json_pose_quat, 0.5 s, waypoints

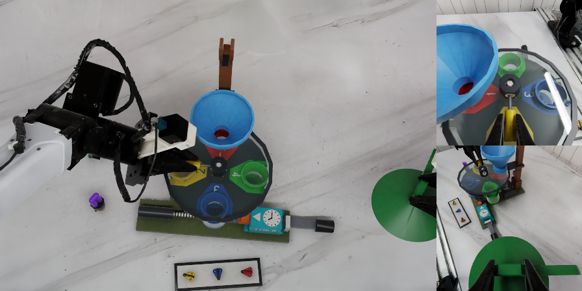R 199 -280 222, 42 67 -62, 85 -53 1, 31. L 278 53 139, -8 -86 -51, -100 9 0, 11. Camera -10 16 853, 41 -1 -91, -1 -100 1
{"right": {"position": [0.199, -0.280, 0.222], "rotation": [0.209, -0.785, -0.440, -0.383], "gripper": 0.031}, "left": {"position": [0.278, 0.053, 0.139], "rotation": [0.368, 0.585, -0.641, 0.333], "gripper": 0.011}}

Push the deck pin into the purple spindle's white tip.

{"right": {"rotation": [0.207, -0.785, -0.441, -0.382], "gripper": 0.000}, "left": {"position": [0.276, 0.040, 0.140], "rotation": [0.366, 0.584, -0.643, 0.335], "gripper": 0.000}}
